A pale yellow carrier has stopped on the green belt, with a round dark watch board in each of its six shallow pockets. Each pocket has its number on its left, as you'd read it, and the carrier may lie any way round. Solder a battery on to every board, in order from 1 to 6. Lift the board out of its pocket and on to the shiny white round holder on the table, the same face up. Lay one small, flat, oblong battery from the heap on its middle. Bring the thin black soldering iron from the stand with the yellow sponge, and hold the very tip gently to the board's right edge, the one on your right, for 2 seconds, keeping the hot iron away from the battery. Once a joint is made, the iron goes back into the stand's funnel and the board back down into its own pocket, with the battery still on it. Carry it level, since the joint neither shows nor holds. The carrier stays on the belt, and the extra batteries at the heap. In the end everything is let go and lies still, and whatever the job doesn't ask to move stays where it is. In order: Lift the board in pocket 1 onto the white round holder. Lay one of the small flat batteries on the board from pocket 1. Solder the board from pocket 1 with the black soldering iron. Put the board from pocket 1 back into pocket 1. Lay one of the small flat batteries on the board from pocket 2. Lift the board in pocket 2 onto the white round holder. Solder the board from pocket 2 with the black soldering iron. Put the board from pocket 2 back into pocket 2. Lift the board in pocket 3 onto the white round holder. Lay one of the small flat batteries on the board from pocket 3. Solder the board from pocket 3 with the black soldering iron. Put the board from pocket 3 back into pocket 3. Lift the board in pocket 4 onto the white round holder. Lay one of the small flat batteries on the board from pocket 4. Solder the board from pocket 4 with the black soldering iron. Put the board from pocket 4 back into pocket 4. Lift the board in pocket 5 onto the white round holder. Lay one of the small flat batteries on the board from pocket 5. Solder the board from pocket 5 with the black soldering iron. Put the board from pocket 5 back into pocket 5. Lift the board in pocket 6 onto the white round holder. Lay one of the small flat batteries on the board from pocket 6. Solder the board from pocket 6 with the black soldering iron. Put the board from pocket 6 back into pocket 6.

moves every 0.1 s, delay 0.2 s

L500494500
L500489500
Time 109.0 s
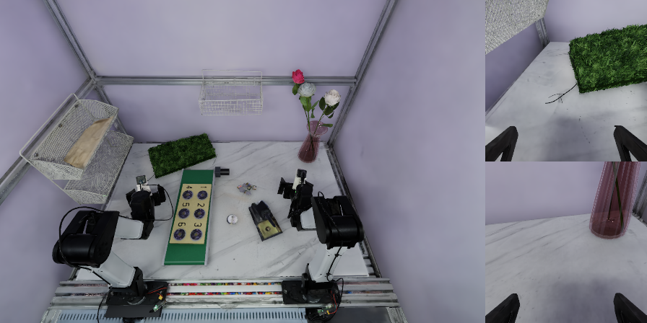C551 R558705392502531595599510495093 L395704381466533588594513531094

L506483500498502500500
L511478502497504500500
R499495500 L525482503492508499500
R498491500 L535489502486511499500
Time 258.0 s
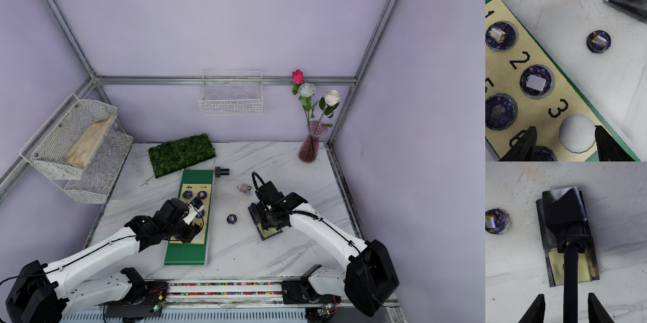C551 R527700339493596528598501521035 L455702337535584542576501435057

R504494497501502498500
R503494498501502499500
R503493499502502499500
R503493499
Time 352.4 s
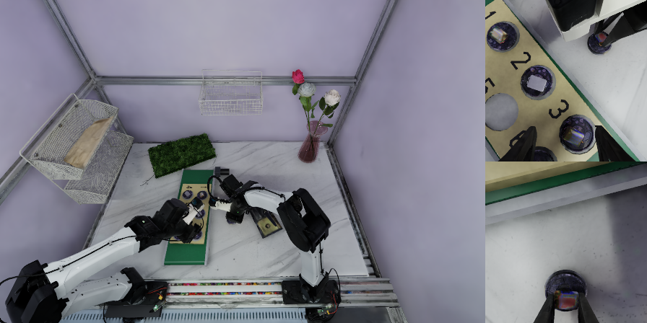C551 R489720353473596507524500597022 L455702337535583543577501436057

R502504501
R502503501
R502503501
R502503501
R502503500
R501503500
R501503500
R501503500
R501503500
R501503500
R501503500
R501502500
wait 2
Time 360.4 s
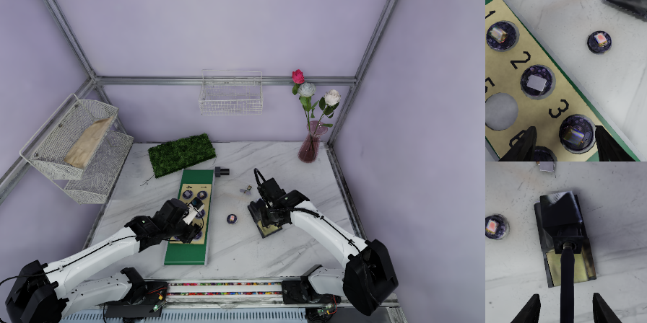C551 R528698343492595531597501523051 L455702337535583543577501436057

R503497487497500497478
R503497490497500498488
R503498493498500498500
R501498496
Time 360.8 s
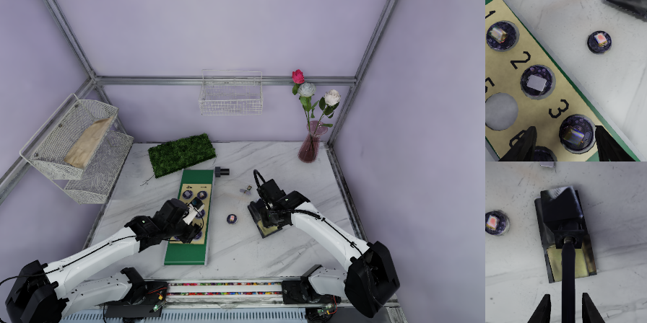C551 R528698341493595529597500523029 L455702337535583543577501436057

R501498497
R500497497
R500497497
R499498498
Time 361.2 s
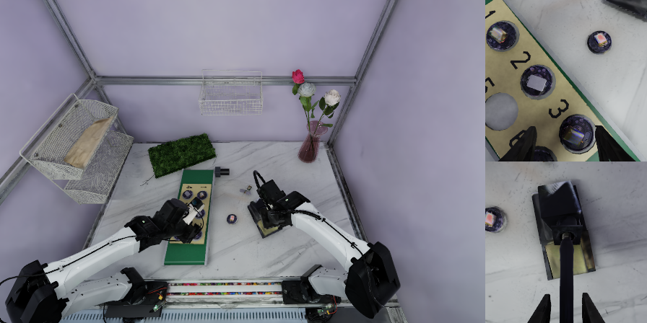C551 R528698340494596528598499522029 L455702337535583543577501436057

R499498500
R499497501
R499498502
hold
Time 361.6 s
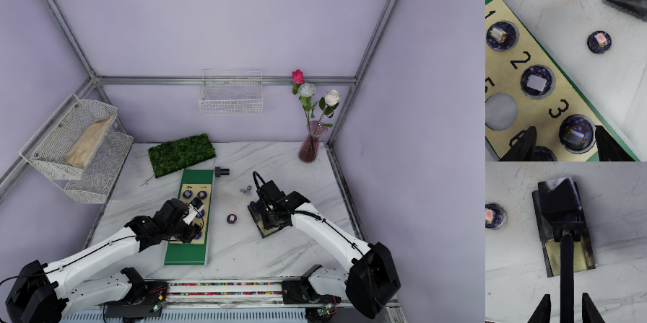C551 R529697339495596528597499523029 L455702337535583543577501436057

hold
hold
R500500500500500500470
R500500500500500500470
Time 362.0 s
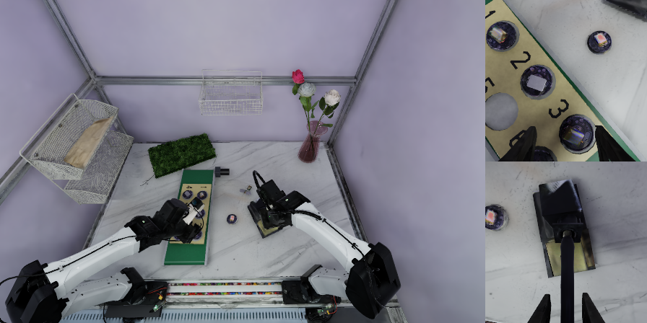C551 R528697339495596528597499523029 L455702337535583543577501436057

R500500500499500500488
R500500500500500500487
R500500500500500500487
R501499498
R502497496
R503495493
R504492491
R504490489
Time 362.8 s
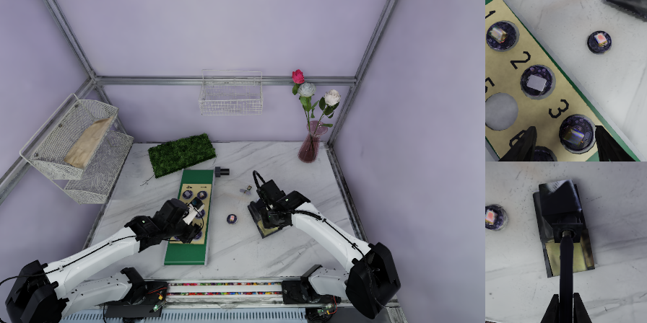C551 R529697339495596528597499523013 L455702337535583543577501436057

R504490490
R503490490
R504491491
R503490491
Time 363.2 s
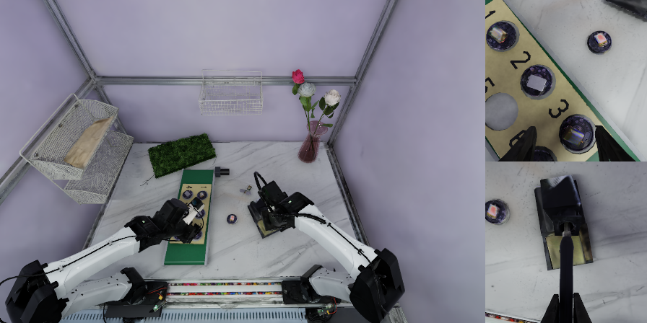C551 R529694336495596528597499523013 L455702337535583543577501436057

R504490491
R503490491
R504490491
R504491490
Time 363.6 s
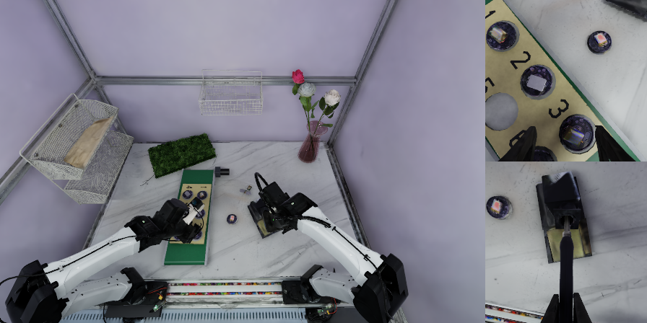C551 R530692334494596528597499523013 L455702337535583543577501436057

R504491491
R504491491
R504490491
R504491491
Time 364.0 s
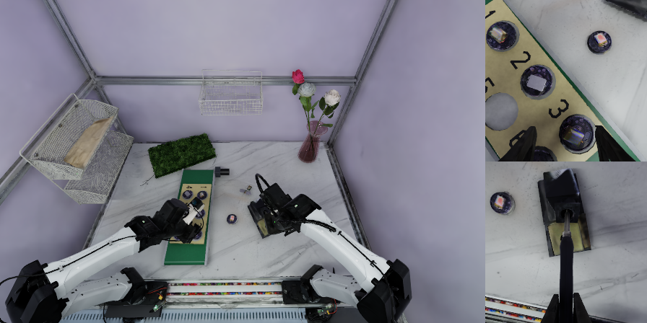C551 R531689331494596528597499523013 L455702337535583543577501436057

R504491490
R505488487
R506484484
R507479480
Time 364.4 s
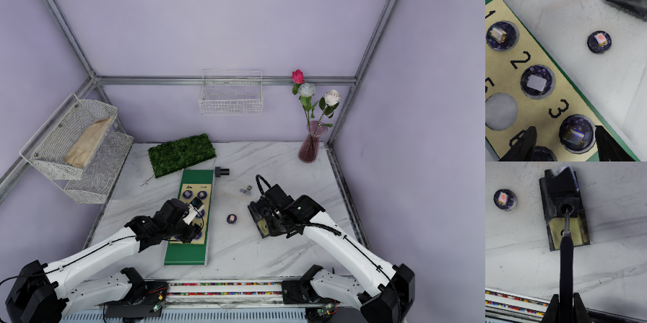C551 R531686328494596528597499523013 L455702337535583543577501436057

R509477478
R505481483499499499490
R502486489499497498490
R493490500500492498490
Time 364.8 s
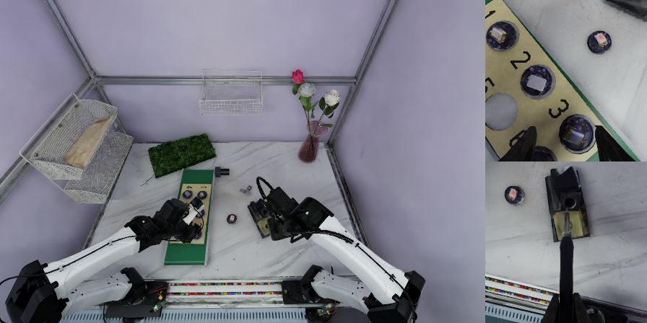C551 R532679323492595529597500525013 L455702337535583543577501436057

R485491507500487499490
R481494512501484499490
R479497512502483500490
R476507513502482502490
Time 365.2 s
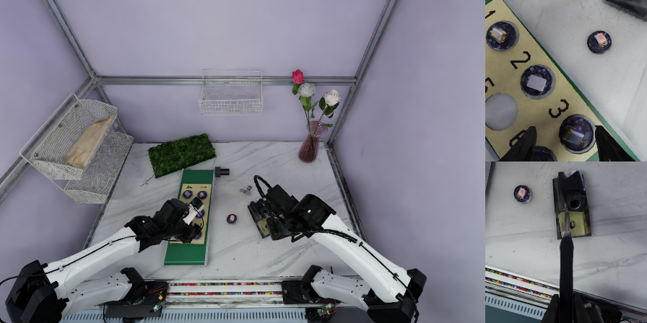C551 R529675323491595528595499531013 L455702337535583543577501436057

R473515515503481503490
R468524518503478503490
R466532519503476503490
R471528516502480503490
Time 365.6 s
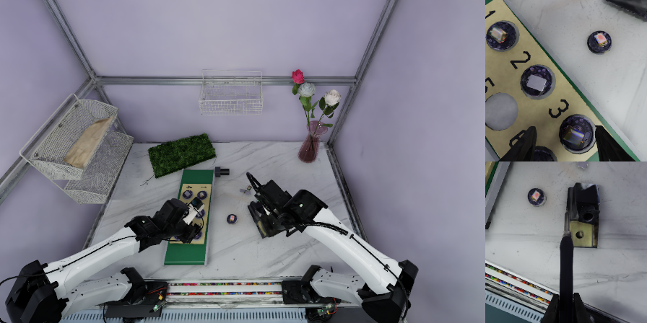C551 R524676327487595528589498546013 L455702337535583543577501436057

R473524515503482504490
R476520514503485505490
R479520512503486504490
R485522508501490503490
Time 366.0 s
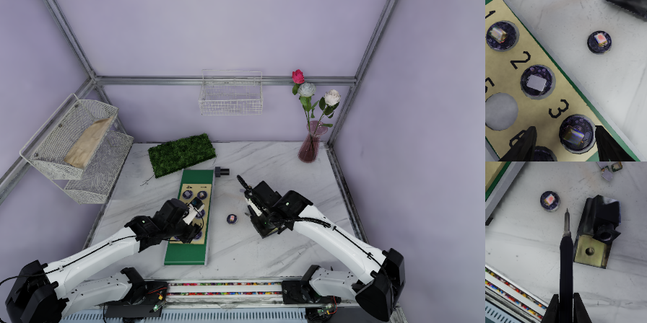C551 R517684331482595527579498561013 L455702337535583543577501436057

R489521505500493502490
R493519503499496502490
R494517502499497501490
R496516502
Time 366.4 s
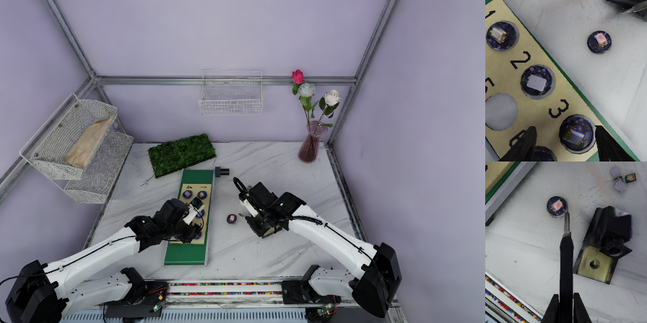C551 R514689333479594526574498567013 L455702337535583543577501436057

R496515501
R497516500498498500490
R498516500497498499490
R498514500497498499490
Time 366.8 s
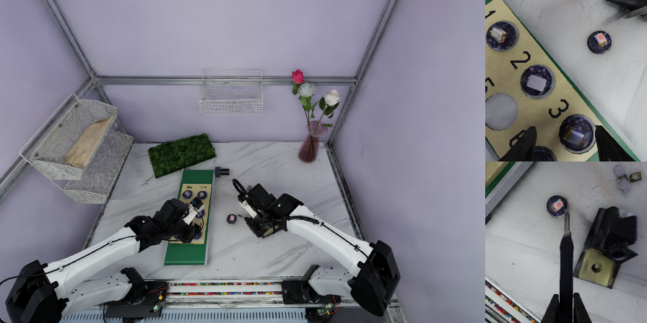C551 R513692333479594526574498568013 L455702337535583543577501436057

R498512499
R498509499
R499508499
R499508499
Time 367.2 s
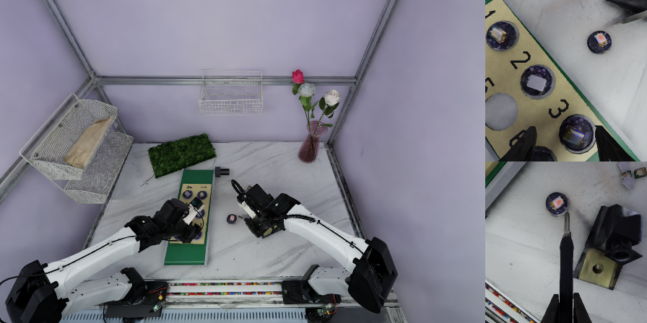C551 R513694333481595524573497568013 L455702337535583543577501436057

R499508499
R499507499
R498505499
R498502500
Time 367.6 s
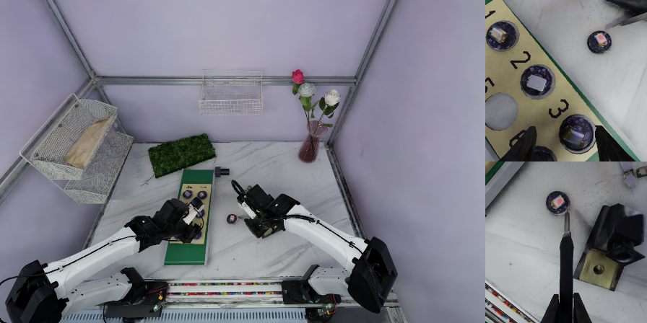C551 R513695333481595524573498568013 L455702337535583543577501436057

hold
hold
hold
hold
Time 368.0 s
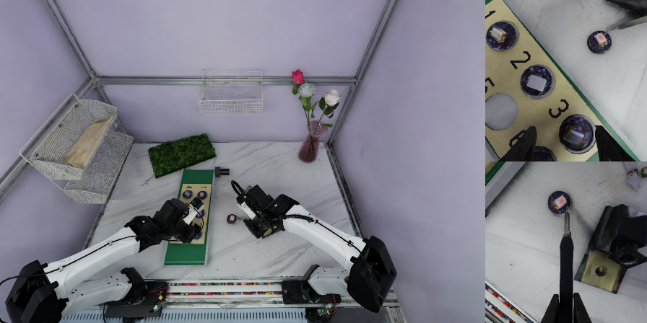C551 R512696333480595523572499569013 L455702337535583543577501436057

hold
R501502499
R501503500499501499490
R501505500498501498490
R501505500
R501504500498501498490
R501503500
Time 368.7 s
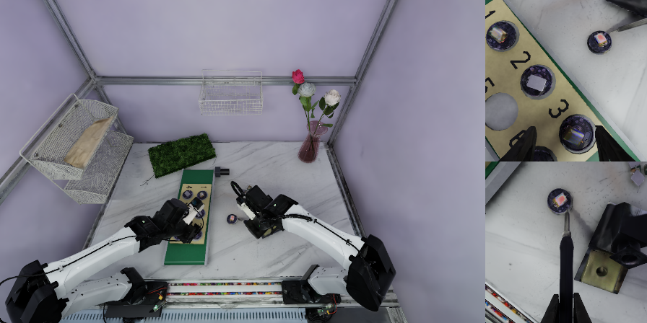C551 R513697333481596522572499569013 L455702337535583543577501436057

R500502500
hold
hold
hold
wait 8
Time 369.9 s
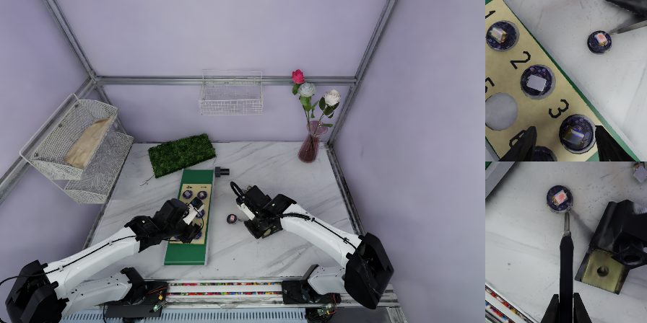C551 R513698333482596521573499569013 L455702337535583543577501436057

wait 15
R500496501501500501490
R500492501503500502490
R501481499503499503490
R503471497504499504490
R506462494502500502490
R509456491500499500490
R514458490499504499490 L505500503499501500500
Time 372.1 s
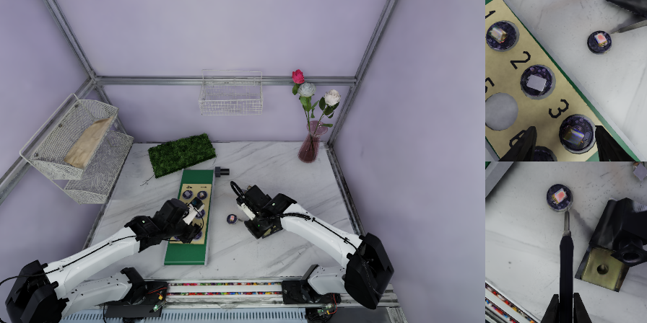C551 R513696332482596520573499568013 L455702337535583543577501436057

R521464487499509498490 L510500505498501501500
R529467484499515498490 L523501511496503503500
R533464484500519499490 L535497518496504503500
R527468488501516499490 L531494517498503502500
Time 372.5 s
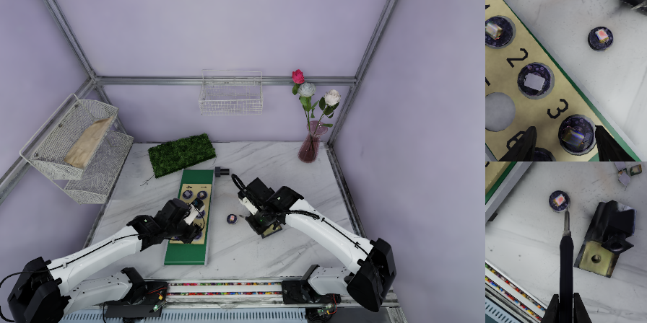C551 R515686331483596520576500565013 L456704337534585540576501435057

R523473490501513500490 L531495517498502502500
R520480491501511499490 L532498517497502503500
R520481492501511499490 L539500521495503505500
R517481494502509500490 L529501517496502504500
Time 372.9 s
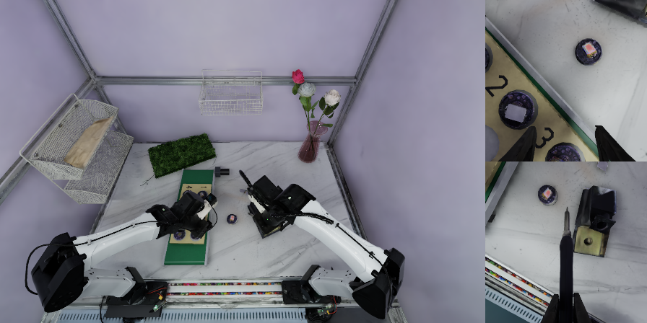C551 R520679328487597521584500554013 L466704341533588534572500431057

R519485493503511500490 L526505514496502504500
R522490492503513500490 L526510512495502505500
R524493491503514500490 L531514514494503506500
R526498490503515499490 L530516514494503506500
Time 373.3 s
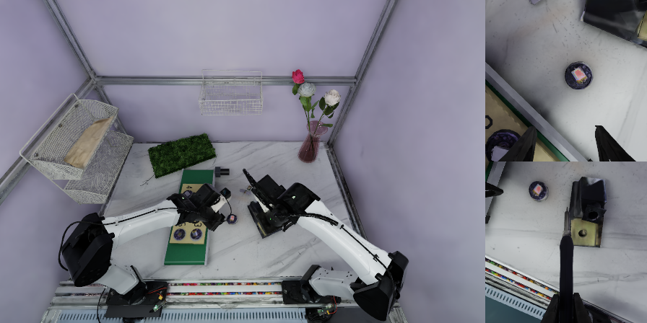C551 R524676327490597522589499545013 L477705347530590530570500428057

R526503489502515498490 L524515511495503505500
R524504490501513498490 L518513507496502504500
R520503494501511499490 L512515503497502504500
R516502496502508499490 L506515501497501503500
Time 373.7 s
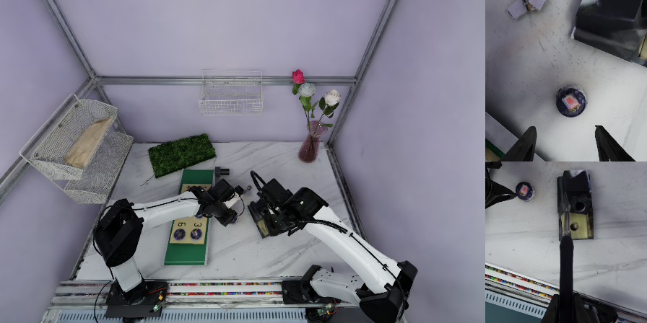C551 R529676325493597524594499533013 L487710352527593525567500426057

R513502497502505499490 L503515500498501502500
R510501497502504499490 L503513502
R509500499503503499490 L504512503
R508498499503502500490 L504512502
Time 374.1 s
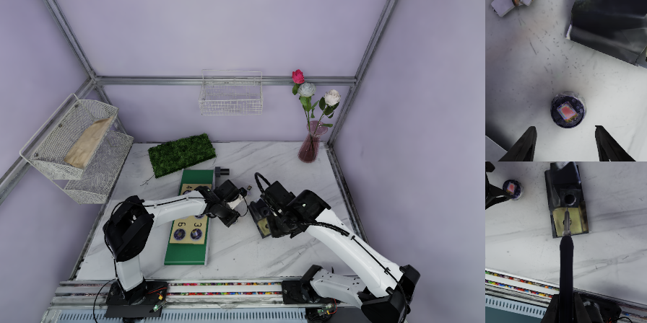C551 R532678324495597523597499526013 L489714352525594523567501425057

R507500501503502500490 L502513501
R506500503503501500490 L501514500
R505501504503501500490 L500516499
R504500503503500500490 L499515498
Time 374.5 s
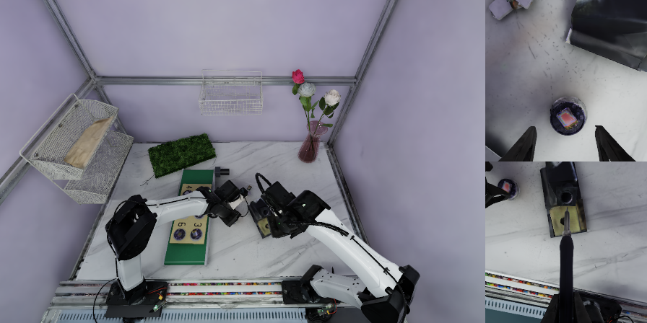C551 R533679324496597523597498524013 L490715353525594523567500425057

R503499502503500500490 L499513498498501502500
R504498501503499500490 L499510498
R504498500 L499509498
R504498500 L499508499
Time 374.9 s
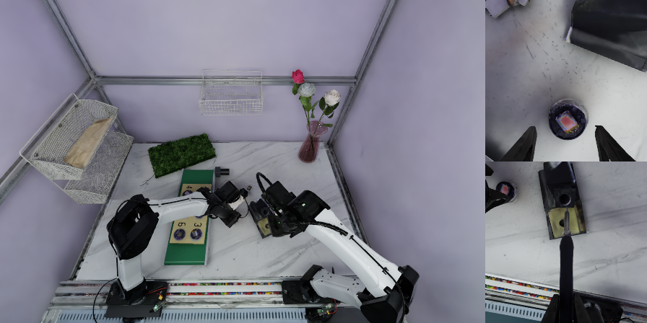C551 R533680325496597524597498522013 L490717353525594523567500425057

R504498499 L499508499
R504497500 L499507499
R503497500 L500504499
R502498500
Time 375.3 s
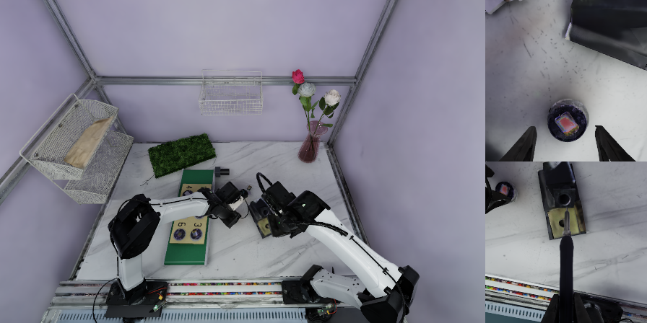C551 R533680325496597524597498522013 L490719353525594522566500425057

hold
hold
hold
hold
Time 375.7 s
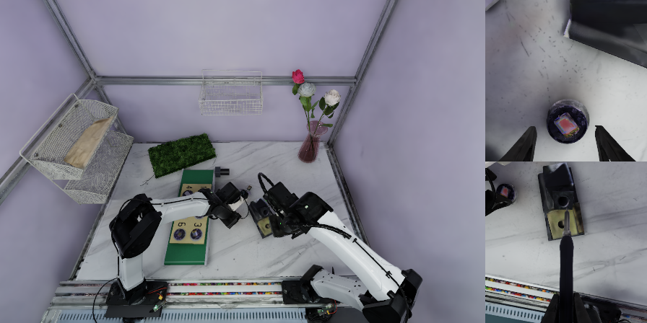C551 R534679325496596526597498523013 L490719353524595522566500425057

R498503502
R497506504499500500490
R496508506498501501490 L500502500
R495508508 L500504500
R493508507 L500506500
R493506505 L500507499
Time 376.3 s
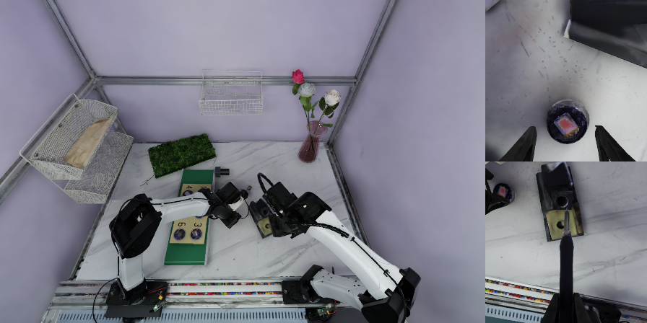C551 R534681326497597525597497522013 L490719353525594522566500425057

R492505504498499502490 L499508498
R492506505497500502490 L500509498
R493505504497500502490 L500507499
R494504502498500502490 L500505499
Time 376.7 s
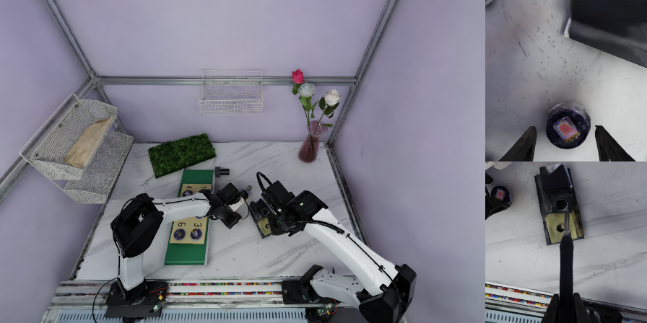C551 R533682328497597525597497522013 L490721353525594522566500425057

R495502500498499503490 L500502499
R495501499498499502490
R496501499 L499501498
R496501499 L499501498
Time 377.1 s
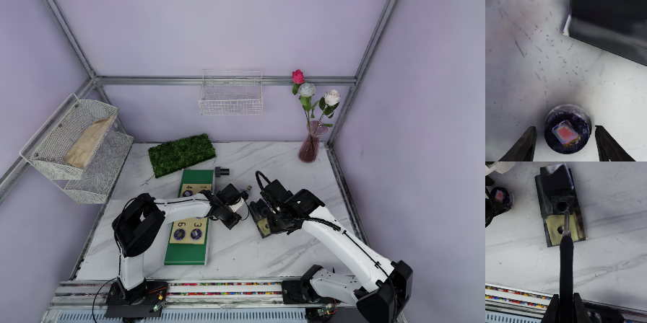C551 R532683329497597524598497522013 L490722353525594522566500425057

R496501499 L499501498
R497500500
hold
hold
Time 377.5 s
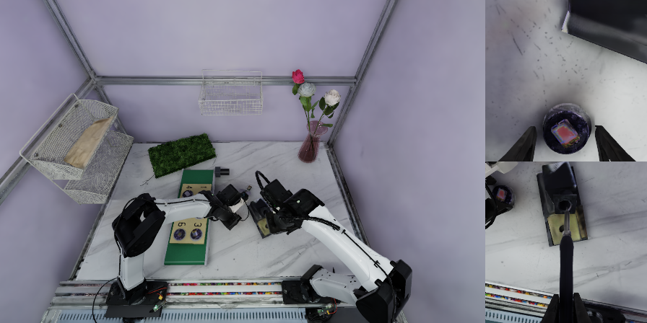C551 R532684328496597523597499522013 L490722353524595522566500425057

hold
hold
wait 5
L501499501500500500479
L501499501500500500479
